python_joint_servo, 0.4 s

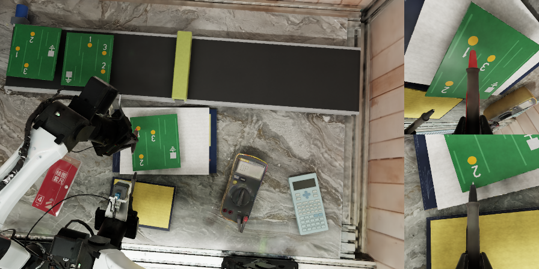R joints 80 117 85 -56 38 90, 167 55 76, 60 -9 -80, -17 -98 -2, 12. L joints -28 113 93 -62 25 -68, 321 48 123, -9 -43 -90, 62 -73 28, 12. Camera 252 -144 981, 11 2 -99, 7 -100 -1
right.servo_j([1.401, 2.045, 1.480, -0.977, 0.660, 1.569])
right.gripper.move(0.012)
left.servo_j([-0.496, 1.968, 1.631, -1.088, 0.437, -1.191])
left.gripper.move(0.012)

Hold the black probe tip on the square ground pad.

right.servo_j([1.187, 1.810, 1.425, -1.004, 0.301, 1.394])
right.gripper.move(0.000)
left.gripper.move(0.000)
